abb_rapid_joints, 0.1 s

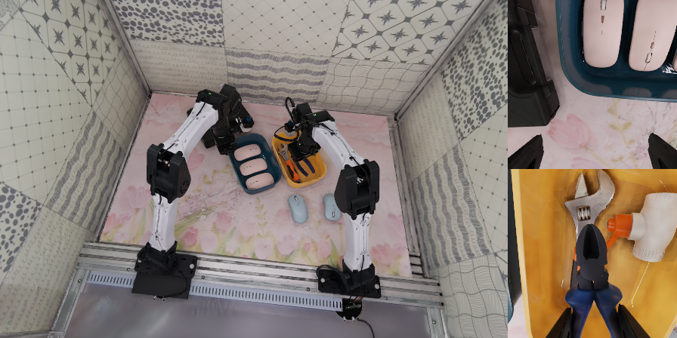R joints 24 128 115 -72 0 -10, 420 -120 94, 7 4 -100, 54 -84 1, 42. L joints -19 125 121 -79 -2 42, 421 164 146, 11 -2 -99, -87 -48 -8, 92. Camera -117 20 983, 47 3 -88, 10 -99 2
T_ROB_R: MoveAbsJ [23.9,128.0,115.3,-71.6,-0.1,-9.7], vmax, fine, tool0;
T_ROB_R: g_MoveTo 41.9;
T_ROB_L: MoveAbsJ [-19.2,124.8,120.6,-79.4,-2.0,42.2], vmax, fine, tool0;
T_ROB_L: g_MoveTo 92.0;

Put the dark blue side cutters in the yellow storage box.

T_ROB_R: MoveAbsJ [24.0,127.8,117.2,-71.7,-0.8,-9.7], vmax, fine, tool0;
T_ROB_R: g_MoveTo 0.0;
T_ROB_L: MoveAbsJ [-19.3,122.3,119.8,-78.4,-1.2,43.2], vmax, fine, tool0;
T_ROB_L: g_MoveTo 93.0;
